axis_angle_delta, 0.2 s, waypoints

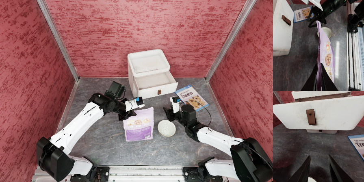R 347 -147 142, 82 41 -41, 41 -91 -7, 46. L 249 69 235, 15 -63 -76, -98 -17 -5, 12. Camera -123 60 879, 64 -1 -77, 0 -100 1

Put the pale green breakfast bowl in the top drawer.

right position: -2.6 -0.1 -1.9; rotation: 0.07 0.56 0.83 10.5; gripper: 4.6
left position: 0.0 0.0 0.1; rotation: 0.55 0.08 0.83 0.1; gripper: 0.0
